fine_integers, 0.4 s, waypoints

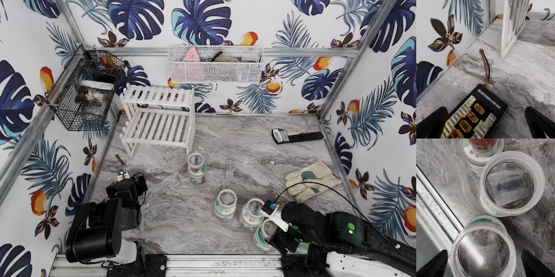R 90 -160 151, 28 38 -88, 78 -62 -2, 88. L 312 405 59, 80 42 -43, 42 -90 -10, 94. Camera -118 61 892, 62 0 -78, 0 -100 0
8981,-15985,15102,-25598,-12321,-6341,8785,31225,40490,5864,-23780,-4552,-14601,9402

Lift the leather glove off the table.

11978,-20431,20570,-27466,-11124,-5389,7965,31233,40488,5878,-23784,-4549,-14596,9400
